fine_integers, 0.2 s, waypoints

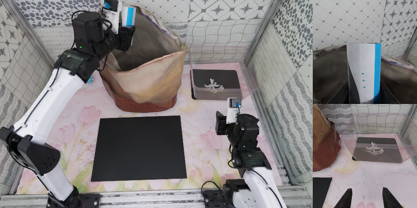R 288 -301 180, 91 1 -42, 1 -100 0, 43. L 492 59 443, 88 -43 -20, -44 -90 0, 40. Camera -88 -40 850, 54 1 -84, -3 -100 -3
28793,-30110,17985,-26436,-137,-16836,4293,49151,5858,44254,21739,-5132,17793,4033

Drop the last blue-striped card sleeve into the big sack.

28798,-30128,18005,-26440,-126,-16846,4366,49111,5854,44331,21724,-5196,17802,3958
